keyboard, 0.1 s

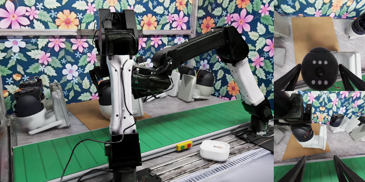R 19 235 858, -32 37 87, 91 -14 39, 70. L -129 237 967, -10 80 59, 91 -16 38, 92. Camera 411, 0 27 96, 100 -1 0

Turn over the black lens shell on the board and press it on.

R> x1 L> x11
